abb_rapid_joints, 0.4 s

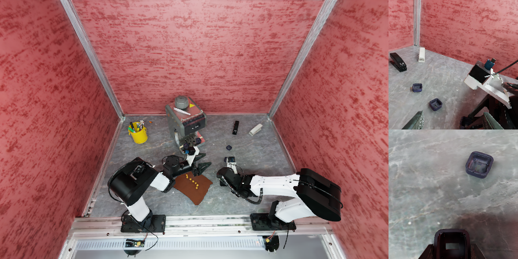R joints 57 83 29 -7 31 48, 230 -108 41, 67 7 -74, 4 -100 -5, 30. L joints -36 96 20 74 32 -10, 255 6 165, 37 -93 -3, -91 -37 17, 54. Camera -139 79 870, 64 -2 -77, -2 -100 1
T_ROB_R: MoveAbsJ [57.3,82.5,29.2,-6.6,30.8,48.1], vmax, fine, tool0;
T_ROB_R: g_MoveTo 29.8;
T_ROB_L: MoveAbsJ [-35.8,95.6,20.5,73.8,31.6,-10.0], vmax, fine, tool0;
T_ROB_L: g_MoveTo 53.8;

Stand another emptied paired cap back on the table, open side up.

T_ROB_R: MoveAbsJ [57.6,85.8,27.3,-3.0,35.0,47.9], vmax, fine, tool0;
T_ROB_R: g_MoveTo 19.0;
T_ROB_L: g_MoveTo 54.1;
